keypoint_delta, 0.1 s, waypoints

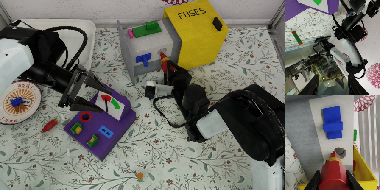R 90 613 446, -34 4 94, 12 -99 8, 38. L -102 490 259, 86 44 -26, 49 -55 68, 46. Camera 708, 0 87 49, 100 0 0

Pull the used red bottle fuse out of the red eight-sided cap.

R507493476509453506501529498 L500498500502497503498503498
